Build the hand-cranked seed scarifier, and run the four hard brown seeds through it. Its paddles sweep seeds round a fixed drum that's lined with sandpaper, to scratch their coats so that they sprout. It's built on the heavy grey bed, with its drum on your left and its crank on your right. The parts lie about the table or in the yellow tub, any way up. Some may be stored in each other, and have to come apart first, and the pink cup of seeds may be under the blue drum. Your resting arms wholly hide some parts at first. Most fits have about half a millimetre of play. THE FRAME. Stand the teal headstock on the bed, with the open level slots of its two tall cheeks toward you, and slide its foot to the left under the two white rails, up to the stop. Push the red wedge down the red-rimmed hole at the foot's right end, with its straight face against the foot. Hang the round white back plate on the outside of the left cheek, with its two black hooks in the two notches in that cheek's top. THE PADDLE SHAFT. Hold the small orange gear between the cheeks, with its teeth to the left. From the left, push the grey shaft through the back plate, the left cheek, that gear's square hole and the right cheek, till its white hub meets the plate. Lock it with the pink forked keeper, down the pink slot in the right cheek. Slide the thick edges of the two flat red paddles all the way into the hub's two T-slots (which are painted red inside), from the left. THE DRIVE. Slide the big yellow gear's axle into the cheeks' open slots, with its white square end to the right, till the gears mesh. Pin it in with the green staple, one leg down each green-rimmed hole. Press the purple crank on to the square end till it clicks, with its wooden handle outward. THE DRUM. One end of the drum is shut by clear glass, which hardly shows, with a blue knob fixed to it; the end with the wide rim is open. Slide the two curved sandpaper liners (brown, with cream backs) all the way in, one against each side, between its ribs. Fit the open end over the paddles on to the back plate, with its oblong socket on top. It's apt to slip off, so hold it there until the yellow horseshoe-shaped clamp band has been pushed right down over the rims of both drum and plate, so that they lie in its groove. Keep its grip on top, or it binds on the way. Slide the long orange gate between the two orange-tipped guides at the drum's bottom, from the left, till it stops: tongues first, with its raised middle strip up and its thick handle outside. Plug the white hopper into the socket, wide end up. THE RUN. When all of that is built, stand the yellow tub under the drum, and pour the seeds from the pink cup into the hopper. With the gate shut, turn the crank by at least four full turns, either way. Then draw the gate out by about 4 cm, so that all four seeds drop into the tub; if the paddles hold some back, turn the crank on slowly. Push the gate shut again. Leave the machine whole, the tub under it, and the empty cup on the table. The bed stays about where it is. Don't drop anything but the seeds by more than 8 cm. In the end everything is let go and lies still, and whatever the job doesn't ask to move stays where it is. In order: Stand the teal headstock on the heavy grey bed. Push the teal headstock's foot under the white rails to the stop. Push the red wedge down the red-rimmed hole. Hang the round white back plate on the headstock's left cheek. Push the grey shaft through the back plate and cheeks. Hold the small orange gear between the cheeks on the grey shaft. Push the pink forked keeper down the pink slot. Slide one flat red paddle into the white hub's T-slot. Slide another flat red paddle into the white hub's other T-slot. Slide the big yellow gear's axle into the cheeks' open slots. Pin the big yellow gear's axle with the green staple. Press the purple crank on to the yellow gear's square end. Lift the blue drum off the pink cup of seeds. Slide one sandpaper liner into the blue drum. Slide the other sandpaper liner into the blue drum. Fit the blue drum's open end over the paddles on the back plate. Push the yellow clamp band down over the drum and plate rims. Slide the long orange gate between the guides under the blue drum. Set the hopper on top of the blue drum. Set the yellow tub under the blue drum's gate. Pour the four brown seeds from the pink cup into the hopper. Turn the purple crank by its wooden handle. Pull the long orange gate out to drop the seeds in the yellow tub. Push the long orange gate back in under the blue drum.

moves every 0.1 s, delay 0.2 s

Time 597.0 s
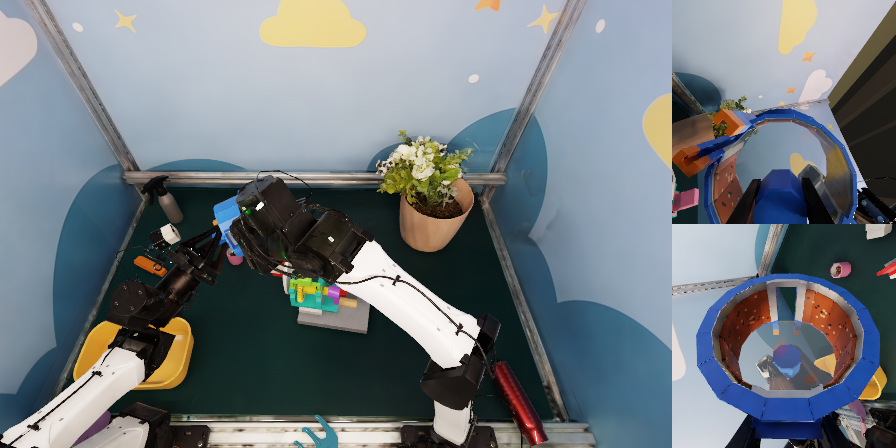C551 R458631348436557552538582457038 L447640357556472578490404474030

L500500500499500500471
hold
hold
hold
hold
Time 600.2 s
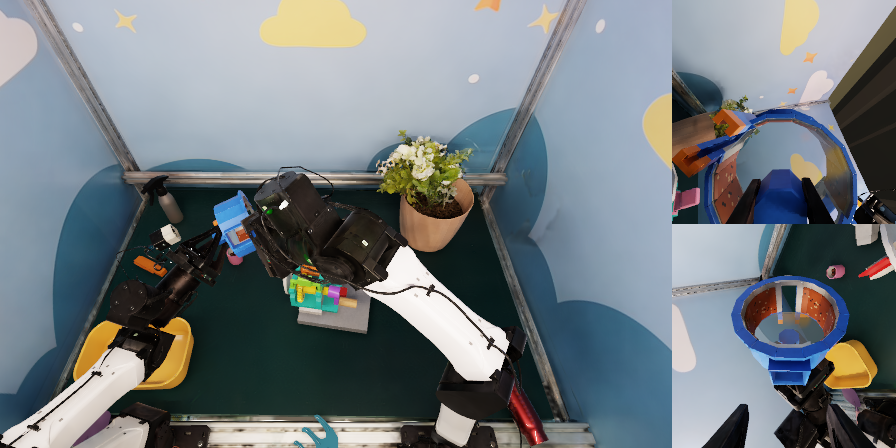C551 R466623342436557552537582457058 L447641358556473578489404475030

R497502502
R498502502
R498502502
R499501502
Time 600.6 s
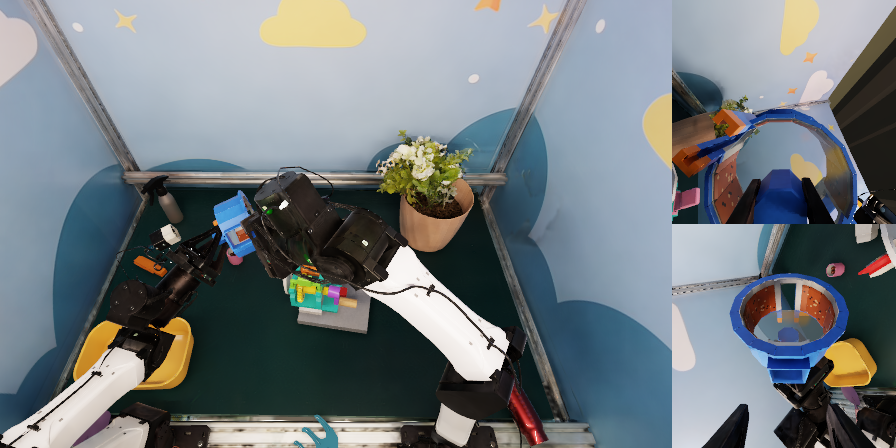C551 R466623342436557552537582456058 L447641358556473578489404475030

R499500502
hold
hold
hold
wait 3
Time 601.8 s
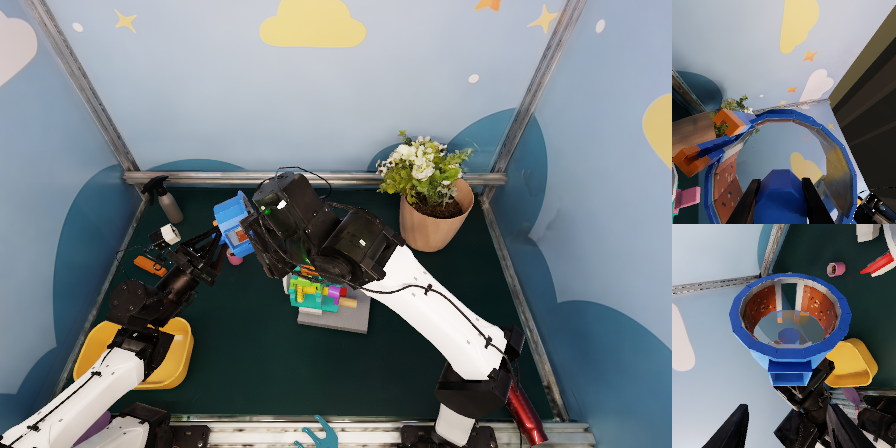C551 R466623342436557551537582456058 L446641358557474578490404475030

R531521511507499488488 L483529512480513501490
R541516513510499487490 L487532510479514501490
R540507510512498489494 L492529507481514500490
R540505509512497488490 L494529506481514500490
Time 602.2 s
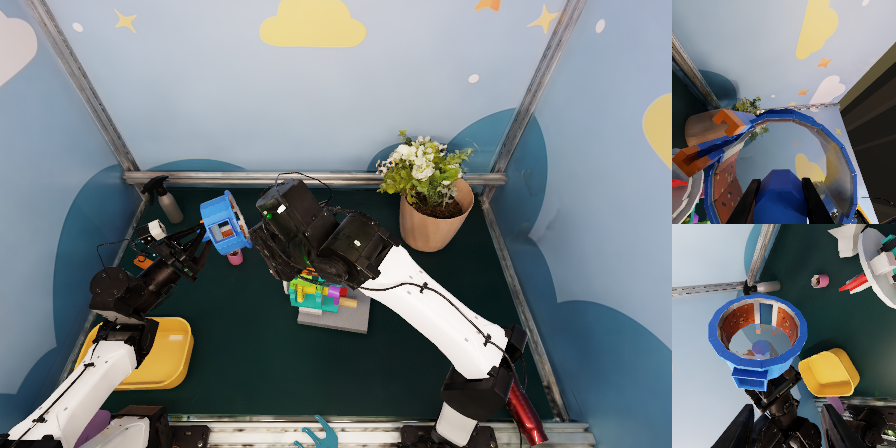C551 R470632345442563551546578457048 L437645362561484578491401487030

R540508511512496486490 L493528506481513499490
R539513512511497485494 L492528506482511499490
R541516512511496484495 L493530506481511499490
R541516511510496483495 L494532505481511499490
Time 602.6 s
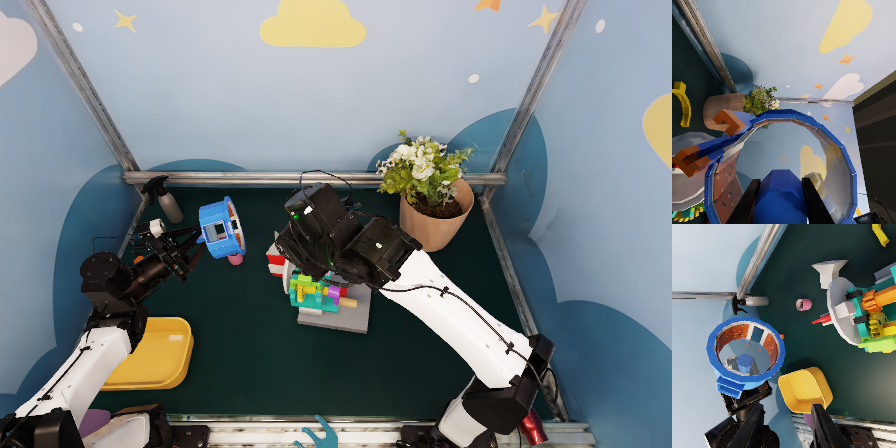C551 R481637349448566555556574464036 L434650364569495572491400501030

R540514511510495484500 L495532505481510500490
R540515510509495484500 L496534504481510500490
R540519509508494483500 L498535503481510500490
R539521508507494483500 L498537503481510499490
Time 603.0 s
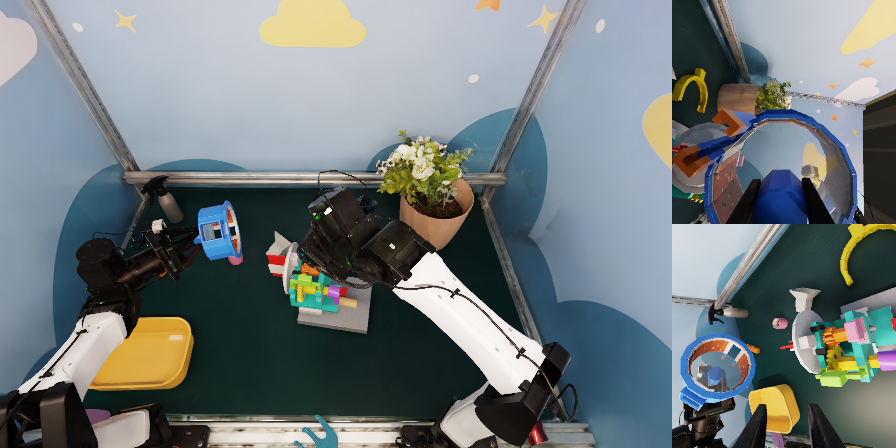C551 R492645353457570557569566470032 L431655367575504567492401515030

R537523507507494484500 L500539502480510499490
R535525505506493484500 L501539500480510499490
R534526504506493484500 L503538499480511499490
R532527503506494485500 L505537497480511498490
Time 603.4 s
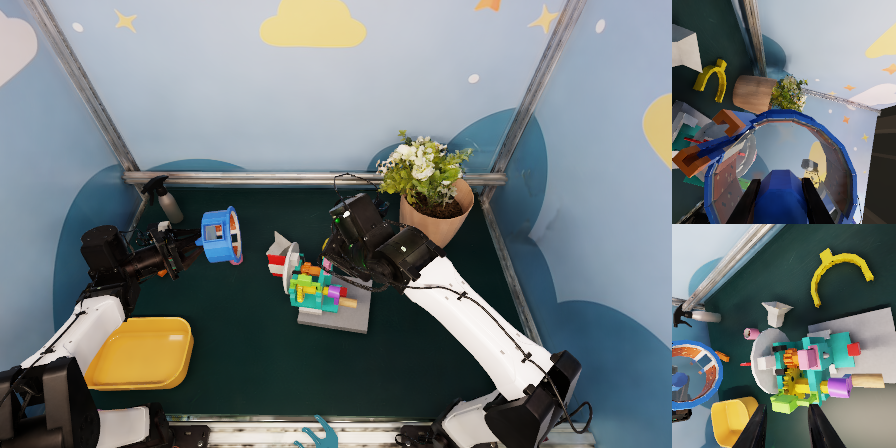C551 R502654356465574558579556475032 L430661369578513561495404526030

R530529502506494486500 L506538496479511497490
R528529502506494486500 L507538493479512497490
R520515503506496490500 L507530490482510496490
R518516505505496490500 L508529488482511495490
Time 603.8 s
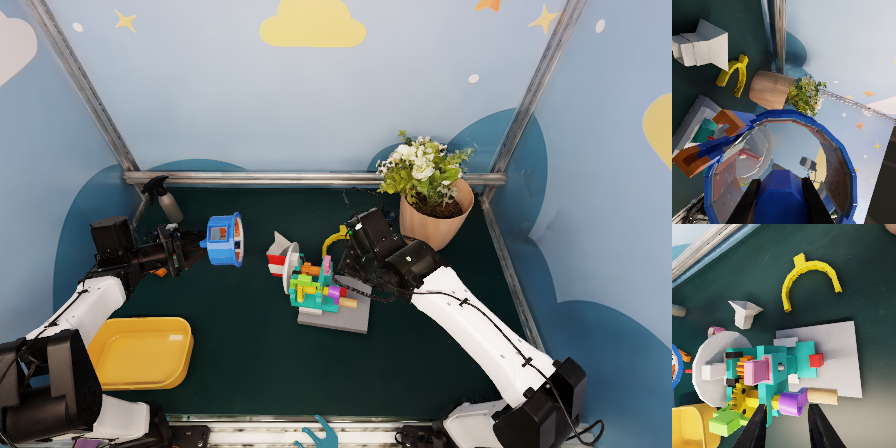C551 R513668356474579556589542482032 L430669373582523552501408540030

R519520507505495490500 L509529487482511495490
R524530506504495488500 L509531490480512494490
R523533511503495487500 L509534489478512494490
R519529518503495488500 L510534487476512493490
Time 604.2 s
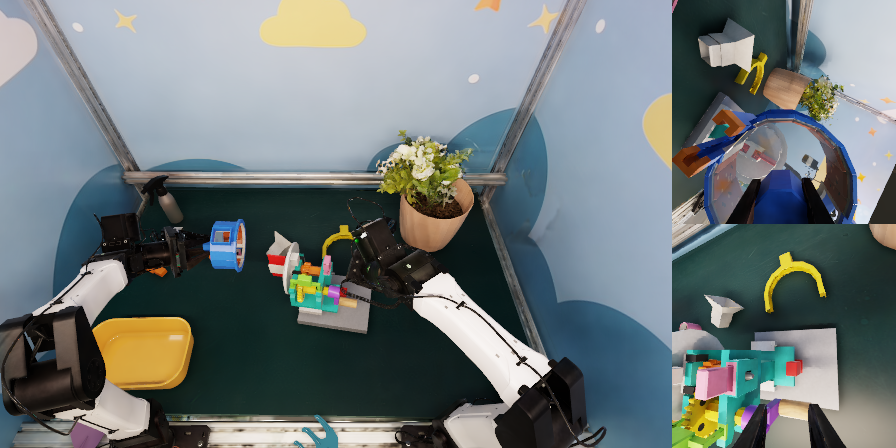C551 R517675357478580556593535486032 L429675375584530546505412547030

R515525522504495489500 L511531485477512493490
R512529528502495489500 L520527481478510492490
R510530530501495489500 L528523478479509492490
R507523529501496491500 L530518478480507492490
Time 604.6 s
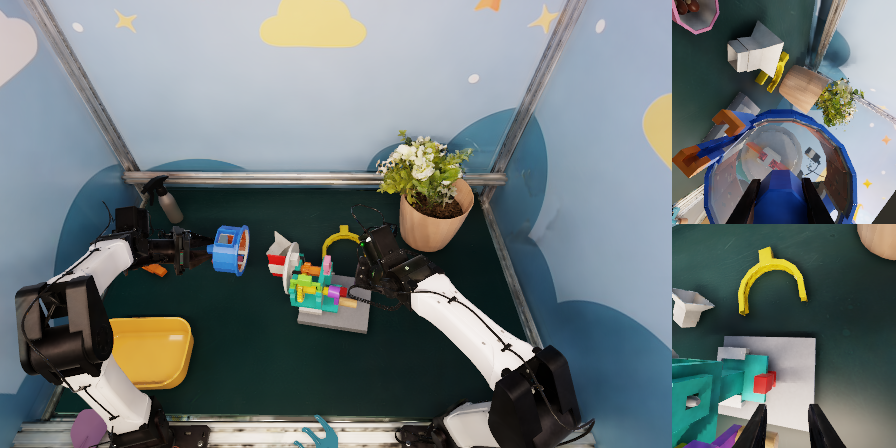C551 R523687362485582555597523491032 L429684378586537534512419557030

R505520531502496492500 L530515479482505492490
R503515535503496493500 L528514480483502493490
R502508534503497494500 L523513481485501493490
R502509536503497494500 L516510482486500494490
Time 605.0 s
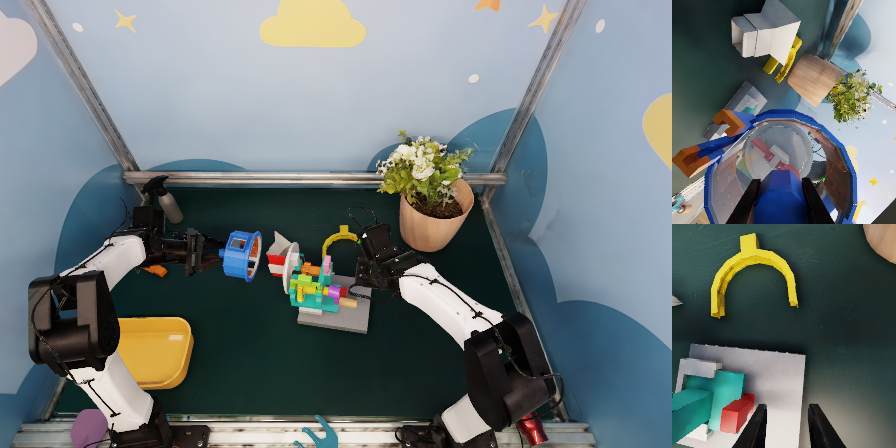C551 R524697369490585552599515494032 L436686377589538527516421560030

R501510537503497494500 L509503485489500494490
R502509532502497494500 L505500485490500494490
R503511531501498494500 L505502483489501494490
R504508527501498494500 L505504482489501494490
